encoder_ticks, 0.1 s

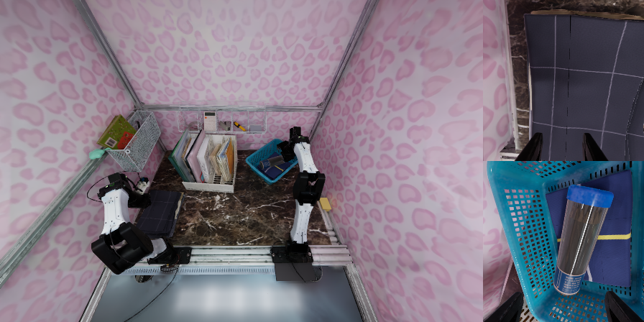R joints -5 125 123 -60 -13 59, 532 -314 177, 47 19 -86, -75 -43 -51, 74. L joints 37 73 64 -67 4 37, 212 445 153, 23 8 -97, 0 -100 -8, 37. Camera -120 -58 884, 64 0 -76, -1 -100 -1
1986,3465,3445,1368,1895,2721,74,2467,2880,2778,1286,2098,2466,37

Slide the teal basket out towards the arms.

1980,3391,3364,1290,1932,2637,74,2467,2880,2778,1286,2098,2466,37
